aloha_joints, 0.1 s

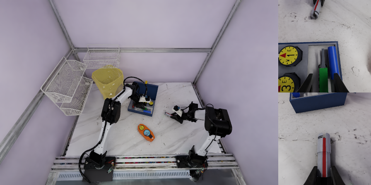R joints -13 106 43 -8 -51 -65, 338 -244 16, 37 71 -60, 88 -48 -2, 20. L joints -24 140 121 -67 43 81, 398 -4 74, -24 -65 -72, -95 32 2, 28. Camera -128 64 901, 64 -2 -77, -2 -100 2
[-0.425, 2.439, 2.118, -1.168, 0.751, 1.416, 0.30, -0.233, 1.842, 0.742, -0.142, -0.898, -1.129, 0.21]

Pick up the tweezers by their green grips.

[-0.473, 2.403, 2.107, -1.160, 0.512, 1.316, 0.31, -0.233, 1.842, 0.742, -0.142, -0.898, -1.129, 0.00]
